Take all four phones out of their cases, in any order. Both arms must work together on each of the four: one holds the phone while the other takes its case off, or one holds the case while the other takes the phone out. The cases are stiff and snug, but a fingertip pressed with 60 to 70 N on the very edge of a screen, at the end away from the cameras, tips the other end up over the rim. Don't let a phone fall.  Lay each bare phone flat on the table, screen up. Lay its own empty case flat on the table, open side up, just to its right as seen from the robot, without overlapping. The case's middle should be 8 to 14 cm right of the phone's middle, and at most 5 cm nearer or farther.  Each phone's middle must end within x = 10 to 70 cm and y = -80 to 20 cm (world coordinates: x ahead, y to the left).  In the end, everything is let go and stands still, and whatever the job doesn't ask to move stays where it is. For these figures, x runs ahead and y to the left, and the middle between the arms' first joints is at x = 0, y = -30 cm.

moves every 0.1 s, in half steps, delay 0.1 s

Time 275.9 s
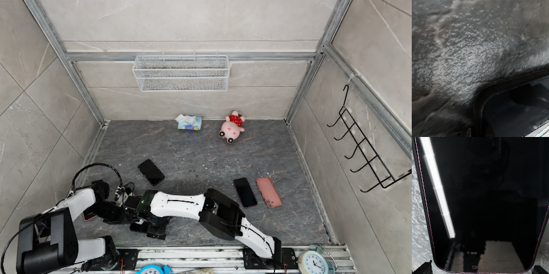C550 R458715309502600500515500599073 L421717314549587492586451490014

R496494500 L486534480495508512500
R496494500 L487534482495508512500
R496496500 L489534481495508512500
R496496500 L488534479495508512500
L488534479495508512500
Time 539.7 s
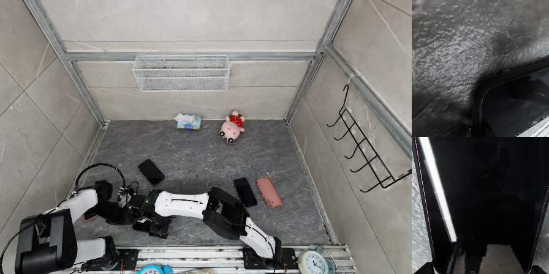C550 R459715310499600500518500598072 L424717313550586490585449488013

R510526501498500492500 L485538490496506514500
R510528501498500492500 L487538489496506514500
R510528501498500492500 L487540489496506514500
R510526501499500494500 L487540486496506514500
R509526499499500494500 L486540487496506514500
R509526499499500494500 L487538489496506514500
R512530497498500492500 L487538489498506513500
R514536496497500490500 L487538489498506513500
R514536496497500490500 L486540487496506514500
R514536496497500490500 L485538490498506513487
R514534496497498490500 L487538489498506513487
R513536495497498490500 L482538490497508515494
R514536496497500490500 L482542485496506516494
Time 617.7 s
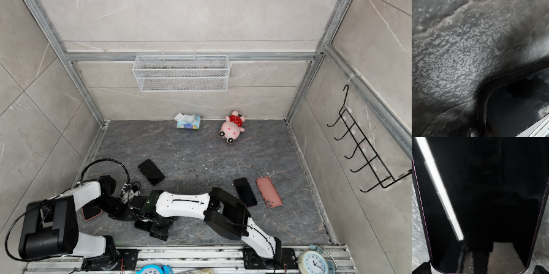C550 R461715309500600500527500596076 L425717316551585484582447479013

R500514500
R500514500
R500514500
R500514500
R500514500
R500514500
R500514500
R500512500
R500512500
R500512500
R500512500
R500512500 L493528509509504507500
R500510500 L485558518515508514500
R500510500 L483556519515508514500
R500510500 L479570528520510518500
R500510500 L473586537526512524500
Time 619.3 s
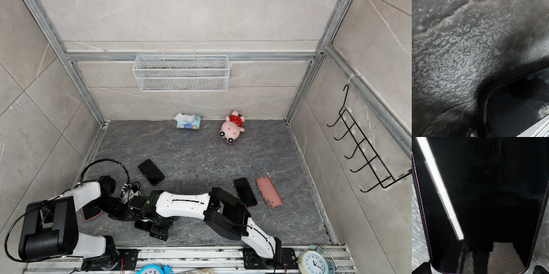C550 R461715309500600500527500596076 L425717316551585485582447478013

R500510500 L472588539529512525500
R500510500 L470590540529512525500
R500510500 L470588540529512525500
R500510500 L470588540529512525500
R500510500 L470586540529512525500
R500510500 L469586539529512525500
R499510498499500498495 L469584539529512525500
R499510498499500498495 L468584540529512525500
R499508498501500497490 L468582540529512525500
R500508500501500497491 L468582540529512525500
R500508500501502497492 L468580540529512525500
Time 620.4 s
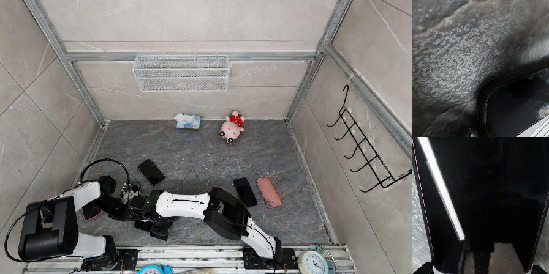C550 R461715309500600499528501596067 L425717316551585485582447478013

R501510497 L468580540527512526500
R500510496 L466578541527512526500
R500510496 L466578541527512526500
R500508496 L466578541527512526500
R500508496 L466576541527512526500
R500508496 L470564536525510523500
R500508496 L473550532521508520500
R500508496 L475538529519508517500
R500508496 L476528526516506516500
R500508496 L476518523515506514500
R500508496 L477514516512506512500
R500508496 L479506512509506511500
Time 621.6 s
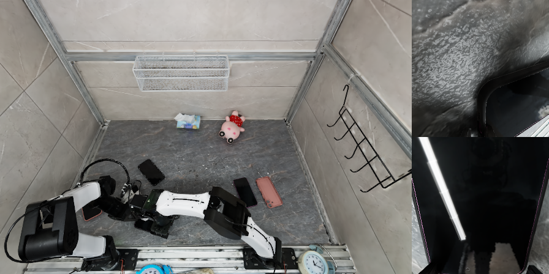C550 R461715309500600499528501596066 L425717316551585485582447477013

R500506496 L483500510506506510500
R500506496 L485496506505504509500
R500506496 L487496505504502507500
R500506496 L487496505502502508500
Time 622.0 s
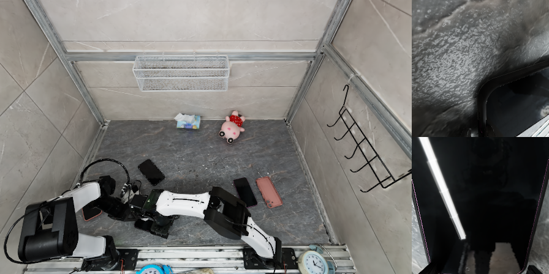C550 R461715309500600499528501596066 L425717316550586486582448476013

R500506496 L492500507503502505500
R500506496 L494502506503502505500
R500506496 L494506506503502505500
R500500500500500500500 L500500500500500500500
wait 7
R500496500 L500492500496498500500
R500490500502498499500 L498484501493494500500
R500490500502498499514 L498484504496494500506
R500488500502498499514 L498484504496496500506
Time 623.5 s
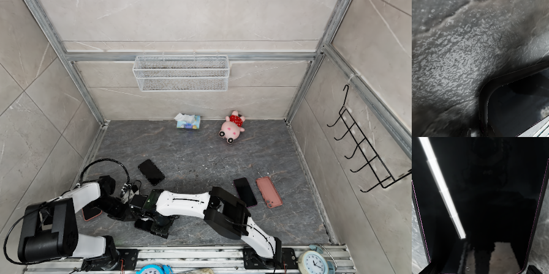C550 R461715310500600500528500596070 L424717316549586486583449477015

R497490495499498498509 L504486500
R493492488 L510488497
R492492486 L513488495
R492492486 L511490496
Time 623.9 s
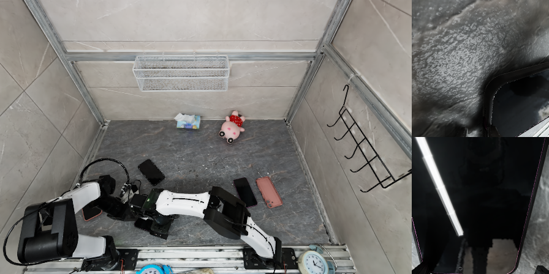C550 R461715311501600500528499596079 L424717316547587486584451478019

R492492486 L511494496497496495500
R492492486 L511494496496496493500
R492492486 L511492496496496493500
R493492488 L511492496496498493500
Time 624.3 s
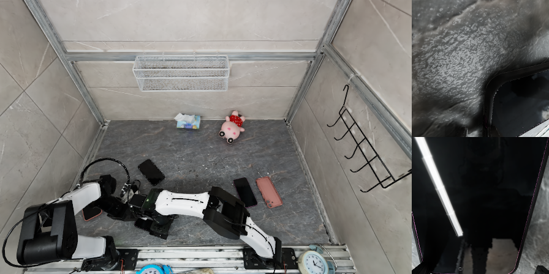C550 R461715310502600500527499596079 L424717316546587486585452478019

R497494490 L513494495496498493500
R501494497 L511494496496498493500
R502494503 L511494496498498492500
R502494508 L510494494498500492500
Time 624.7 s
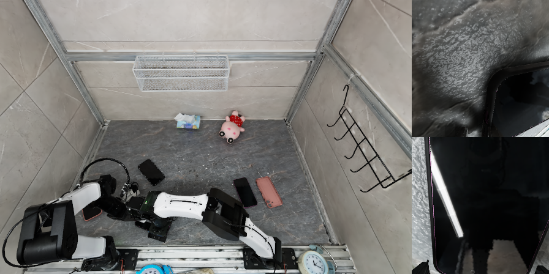C550 R460715308501600499526501597079 L424717316546587486585452479019

R500494507 L510494494498500492500
R500494507 L510494494498500492500
R500494504 L509494495497500495500
R500494504 L507496496
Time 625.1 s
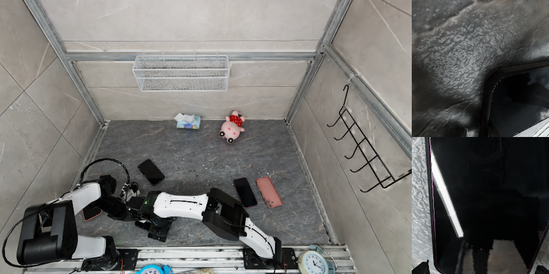C550 R460715308501600499526501597079 L425716316548587486584450479019

R500494504 L502496496
R500494504
R499494503
R499494503
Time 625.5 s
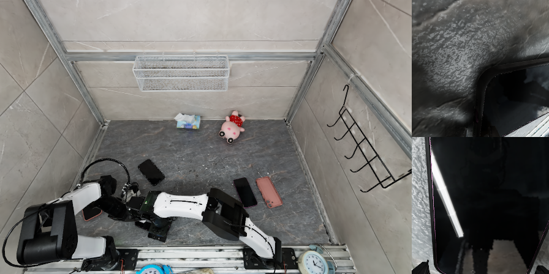C550 R460715308501600499526501597079 L426716315549586485583449480019

R499494503
R499494503 L498500504
R499494503 L499500505
R498494501 L500500504
R498494501 L499500505
R500494500 L499500505
R500496500 L499500505
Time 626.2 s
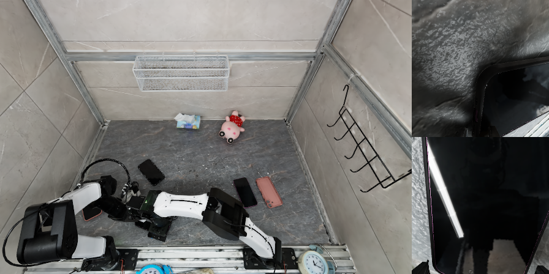C550 R460715308501600499526501596079 L426716315549586484583448480019

L499498505
L499498505
R502496499 L499500505
R500496500
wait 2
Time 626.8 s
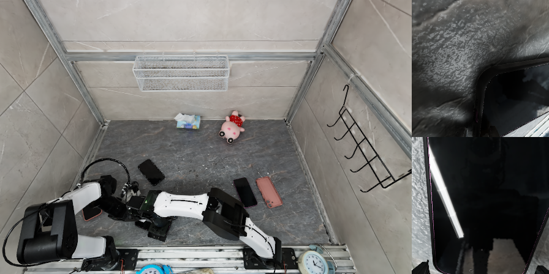C550 R460715308500600499526501596079 L426716316549586484583448480019

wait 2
R502498499500504500500 L503500505500508500500
R502498499501508502500 L505498509500516500500
R503498498500510500500 L506498510500518500500
R505502497500512500500 L504498502500512500500
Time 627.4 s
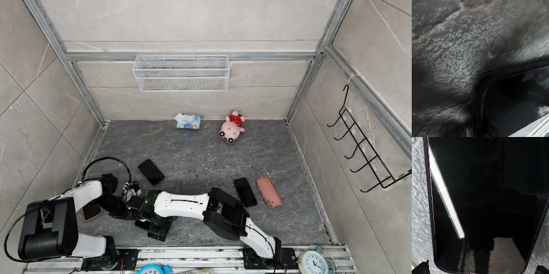C550 R459713309500600499529501596079 L426716318549586483582448475019

R507506496501514497500 L501502495498506501500
R507510496501510497500 L501504490
R507510496501506497500 L503506489
R508510498 L505510488
